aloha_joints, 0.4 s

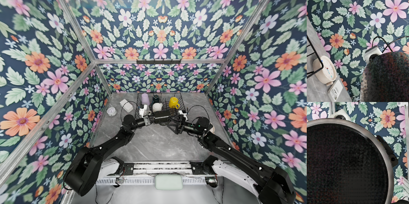R joints 33 57 30 24 -37 92, 223 -40 268, 34 94 -5, -7 -3 -100, 95. L joints -26 73 29 49 44 -66, 270 40 250, 33 -94 4, -45 -12 89, 8. Camera -48 64 801, 63 0 -77, -1 -100 0
[-0.455, 1.277, 0.510, 0.848, 0.771, -1.150, 0.08, 0.576, 0.990, 0.531, 0.413, -0.653, 1.610, 1.00]

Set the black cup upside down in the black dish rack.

[-0.461, 1.273, 0.512, 0.855, 0.796, -1.151, 0.00, 0.592, 1.081, 0.595, 0.496, -0.617, 1.612, 1.00]
